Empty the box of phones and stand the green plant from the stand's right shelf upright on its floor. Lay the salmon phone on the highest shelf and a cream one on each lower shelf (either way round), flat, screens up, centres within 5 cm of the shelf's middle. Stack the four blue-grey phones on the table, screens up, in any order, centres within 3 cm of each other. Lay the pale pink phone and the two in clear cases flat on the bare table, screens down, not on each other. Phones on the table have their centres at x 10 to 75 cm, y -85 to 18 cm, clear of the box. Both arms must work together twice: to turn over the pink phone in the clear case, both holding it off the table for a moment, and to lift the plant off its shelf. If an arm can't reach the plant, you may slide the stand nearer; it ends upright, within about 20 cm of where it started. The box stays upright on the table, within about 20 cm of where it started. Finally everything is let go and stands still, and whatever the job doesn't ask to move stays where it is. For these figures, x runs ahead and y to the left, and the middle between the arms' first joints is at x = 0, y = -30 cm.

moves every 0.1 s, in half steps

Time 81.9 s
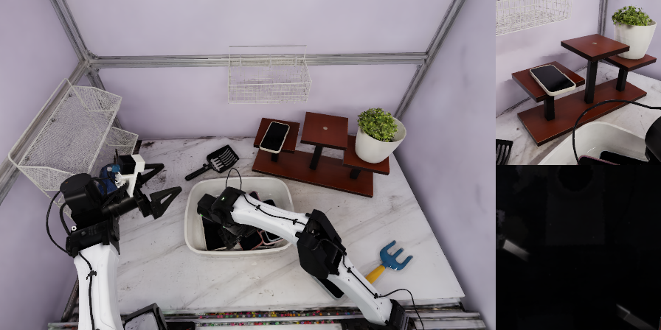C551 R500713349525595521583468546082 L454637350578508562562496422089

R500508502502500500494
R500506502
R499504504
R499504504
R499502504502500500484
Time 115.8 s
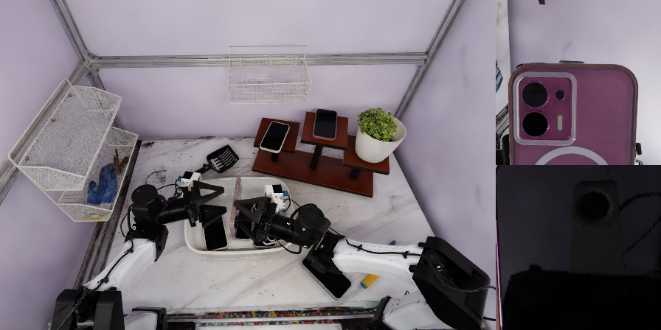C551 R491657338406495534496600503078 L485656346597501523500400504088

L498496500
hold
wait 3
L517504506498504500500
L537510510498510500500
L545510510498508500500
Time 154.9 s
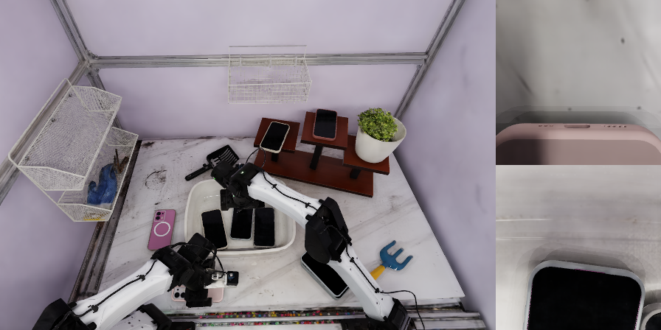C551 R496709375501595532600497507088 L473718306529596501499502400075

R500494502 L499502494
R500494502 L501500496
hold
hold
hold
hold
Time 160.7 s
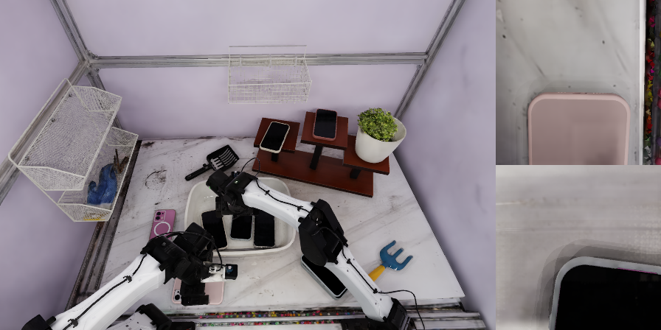C551 R491716372498595531600500506088 L472705306529596500500500400088

R522472533505502497500
R537480557515504495500
R545484569520506494500
R540480570521504496500
R531474566523504497500
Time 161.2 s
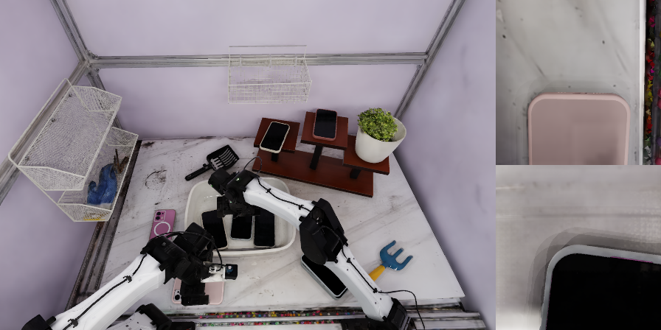C551 R492716372498596527600501506088 L472705306529596500500500400088

R529474564524502495500
R528474561522502494500
R526474559522502494500
R526474561522502494500
R523482554522504494500
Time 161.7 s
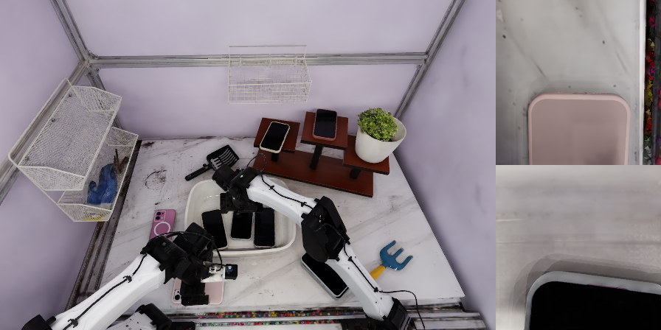C551 R496716376498596529600500505088 L472705306529596500500500400088

R511492535520502494500
R499500516515500497500
R491504504511498498500
R487500503510498500500
R488500499508498500500
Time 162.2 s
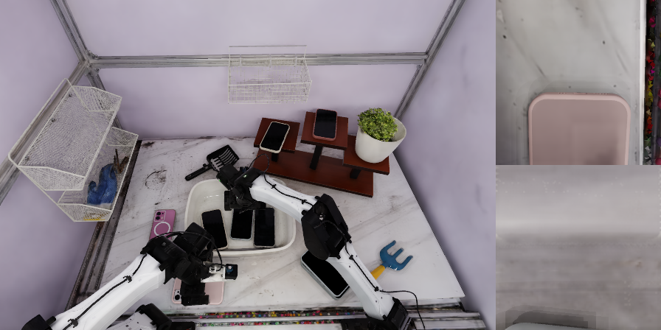C551 R498719380500594533600498503088 L472705306529596500500500400088

R490496498506498499500
R491494494
R491494492
R493492492
R493494492
R493492492
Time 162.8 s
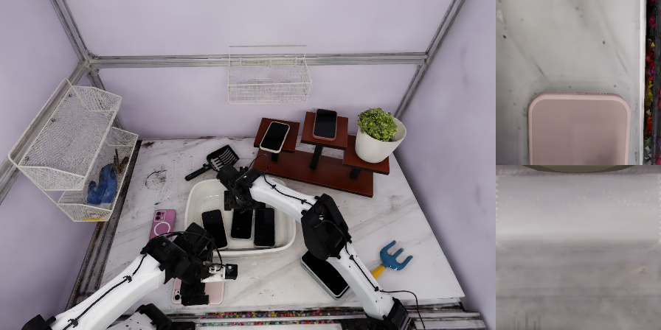C551 R498719381500594535600499503088 L472705306529596500500500400088

R493494492
R493494492
R495494493
R497494495
R499496496
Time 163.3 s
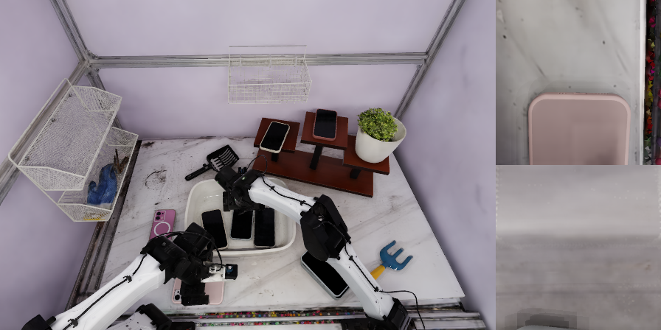C551 R497719381501593536600497504088 L472705306529596500500500400088

R499494496
R499496496
R499496496
R499496496
R499496496
R498496498
R500496500
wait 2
R500496502
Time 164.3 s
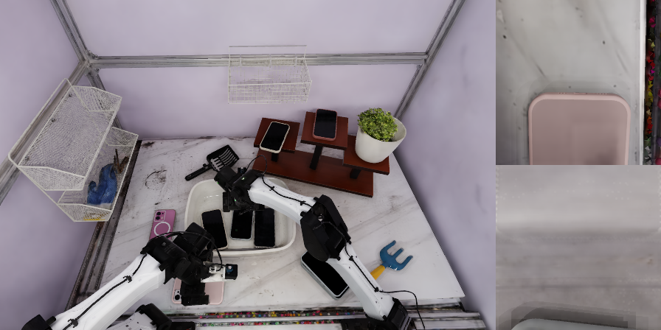C551 R497719380501593536600498504088 L472705306529596500500500400088

hold
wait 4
R496498501
R490500500
R484500499
R480502500502498500500
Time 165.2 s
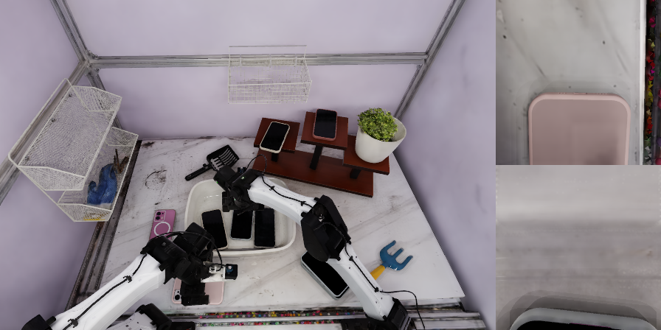C551 R496717379500594535600498504088 L472705306529596500500500400088

R477508501
R479518502
R481524502501498496494
R481534502499498496494
R489546502497498493500
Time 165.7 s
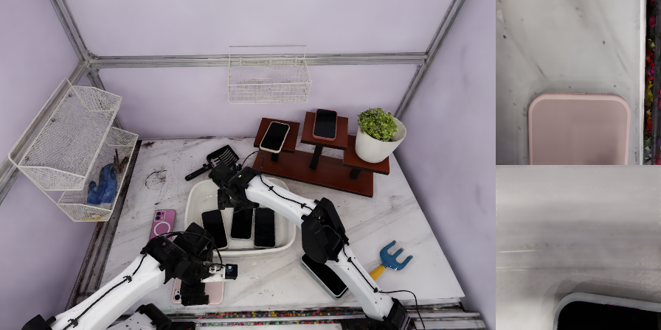C551 R491712379497593537600501506083 L472705306529596500500500400088

R496552501497500493500
R502550502497500493500
R499546504497500493500
R501546494497500493500
R503546484497500493500
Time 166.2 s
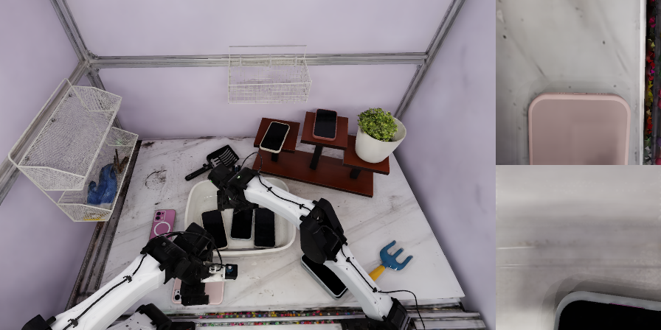C551 R491714378498593536600500507083 L472705306529596500500500400088

R505540477
R503526474
R502516480
R501516484
R501516486
